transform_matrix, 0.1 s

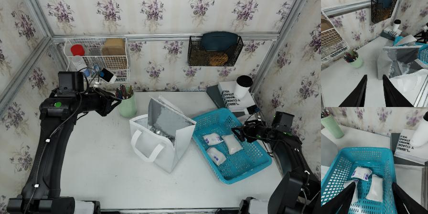R 342 -338 174, 71 39 -58, 44 -89 -6, 76. L 342 201 369, 63 -56 -55, -66 -75 1, 30. Camera -145 35 886, 65 -1 -76, -1 -100 0
right matrix: 0.545 0.444 0.711 0.342 0.215 -0.894 0.393 -0.338 0.810 -0.062 -0.583 0.174; gripper: 0.076
left matrix: 0.412 -0.660 0.628 0.342 -0.357 -0.751 -0.556 0.201 0.838 0.005 -0.545 0.369; gripper: 0.030

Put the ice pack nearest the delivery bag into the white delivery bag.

right matrix: 0.610 0.523 0.595 0.302 0.317 -0.850 0.421 -0.307 0.726 -0.068 -0.684 0.177; gripper: 0.075
left matrix: 0.412 -0.659 0.628 0.342 -0.357 -0.752 -0.555 0.201 0.838 0.004 -0.545 0.368
